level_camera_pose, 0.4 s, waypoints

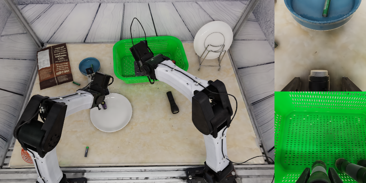R 29 684 522, -4 78 63, 100 -2 9, 27. L -220 783 463, -25 72 65, 93 -1 37, 58. Camera 800, -1 87 49, 100 1 0
R507671381496578563600498509027 L445696366475572565593499537058

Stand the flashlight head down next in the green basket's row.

R507675380495576564600500509000 L445696366476572565593499536042
